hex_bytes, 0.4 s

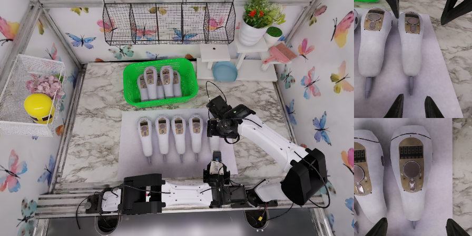R 197 775 311, 3 98 19, 100 -1 -7, 69. L 181 808 183, 17 56 81, 98 -17 -10, 29. Camera 894, 1 90 44, 100 -2 0

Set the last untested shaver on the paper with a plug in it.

7FF7FF8068077FB80A43B8118017F58058057F9B01
